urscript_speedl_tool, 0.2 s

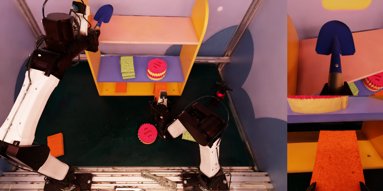R 116 782 515, 5 24 97, 100 0 -5, 55. L -172 384 550, 30 25 92, 95 -2 -30, 20. Camera 857, 2 82 57, 100 -3 0

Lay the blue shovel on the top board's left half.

speedl(in_tool([0.000, 0.000, 0.000, 0.00, 0.00, 0.00]), a=5) # right
rq_move(143) # right
speedl(in_tool([-0.023, 0.002, 0.045, -0.01, -0.08, 0.00]), a=5) # left
rq_move(236) # left
